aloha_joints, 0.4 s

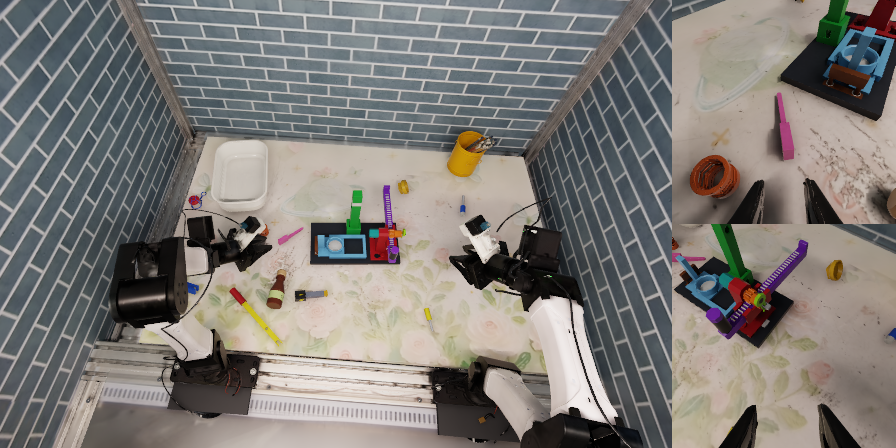R joints -7 57 44 -41 -33 -37, 265 -248 179, 56 47 -68, 64 -77 0, 42. L joints 13 97 30 12 52 48, 325 245 40, 52 -69 -50, -80 -60 0, 30. Camera -107 35 911, 51 2 -86, 7 -100 2
[0.222, 1.687, 0.516, 0.218, 0.904, 0.842, 0.33, -0.128, 0.994, 0.774, -0.717, -0.577, -0.639, 0.46]

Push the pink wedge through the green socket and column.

[0.222, 1.687, 0.516, 0.218, 0.904, 0.842, 0.33, -0.206, 1.034, 0.821, -0.780, -0.644, -0.744, 0.47]
